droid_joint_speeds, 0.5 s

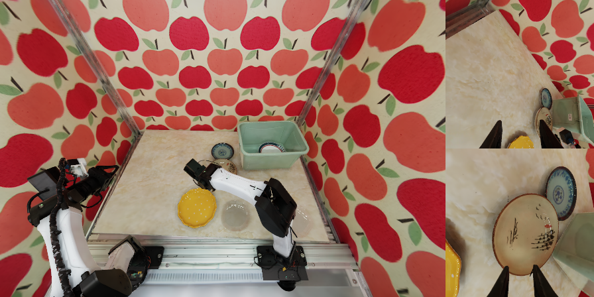R joints 54 111 87 -47 32 -8, 327 -6 111, 59 -10 -80, 65 -53 54, 27. L joints 43 53 57 -45 43 -26, 263 385 266, 86 -14 -49, 32 -60 73, 40. Camera -53 -54 793, 63 0 -77, 0 -100 0

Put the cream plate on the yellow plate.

[0.03, 0.03, -0.03, 0.05, -0.01, -0.01, 0.73, 0.00, 0.00, 0.00, 0.00, 0.00, 0.00, 0.57]
